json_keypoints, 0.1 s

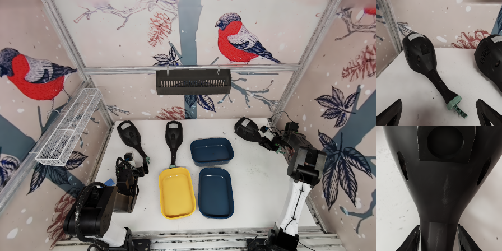R 545 -425 38, 53 42 -73, 74 -64 17, 44. L 370 317 119, 97 9 -21, 9 -100 -1, 91. Camera -93 43 896, 67 0 -74, -1 -100 0
{"right": {"points": [481.3, -475.2, 126.0, 521.5, -404.1, 32.4, 569.4, -445.6, 43.6]}, "left": {"points": [253.5, 305.2, 144.6, 375.5, 261.4, 118.8, 365.0, 371.7, 119.9]}}

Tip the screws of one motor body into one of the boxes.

{"right": {"points": [472.7, -465.6, 97.7, 521.8, -388.7, 19.2, 537.5, -401.2, 19.3]}, "left": {"points": [253.5, 305.2, 144.6, 375.5, 261.4, 118.9, 365.1, 371.7, 120.0]}}
